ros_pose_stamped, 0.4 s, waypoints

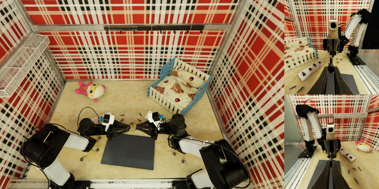R 228 -40 220, 5 100 2, 100 -5 -2, 4. L 234 23 200, 1 -99 10, -100 0 0, 14. Camera -118 -56 885, 64 0 -77, 0 -100 0
right_pose: {position: {x: 0.2282, y: -0.0398, z: 0.2201}, orientation: {x: -0.509, y: -0.478, z: -0.513, w: 0.499}}
right_gripper: {position: 0.0043}
left_pose: {position: {x: 0.2335, y: 0.0234, z: 0.1998}, orientation: {x: 0.476, y: -0.472, z: 0.525, w: 0.524}}
left_gripper: {position: 0.0135}

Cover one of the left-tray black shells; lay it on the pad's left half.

right_pose: {position: {x: 0.2335, y: -0.0217, z: 0.2165}, orientation: {x: -0.506, y: -0.471, z: -0.530, w: 0.492}}
right_gripper: {position: 0.0000}
left_pose: {position: {x: 0.2343, y: 0.0237, z: 0.1984}, orientation: {x: 0.481, y: -0.470, z: 0.525, w: 0.522}}
left_gripper: {position: 0.0088}
